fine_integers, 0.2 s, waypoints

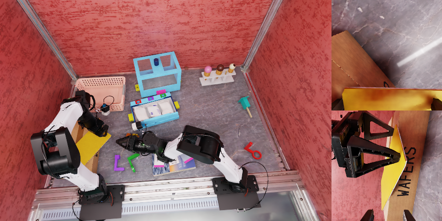R 210 221 91, 25 96 -11, 12 -14 -98, 29. L 290 342 78, 1 -3 -100, -56 -83 2, 88. Camera -119 4 887, 53 -1 -85, -6 -100 -2
21004,22090,9078,-16853,879,-3008,2850,29049,34154,7825,29819,-9041,245,8830

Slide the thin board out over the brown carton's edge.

21005,22090,9093,-16850,879,-3009,2816,26529,32394,7525,28963,-10290,-268,8846
